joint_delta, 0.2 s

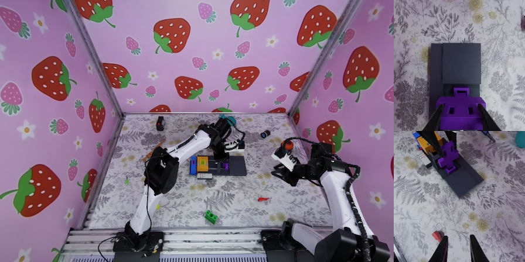R joints -18 62 53 -64 -39 -64, 232 -273 182, 42 52 -75, 78 -63 -1, 26. L joints -42 128 113 -54 21 45, 341 -86 112, 0 -49 -87, -100 2 -1, 40. Camera -123 66 883, 64 0 -77, -1 -100 0

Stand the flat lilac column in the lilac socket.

R500500500501501500501 L497499477523499496460
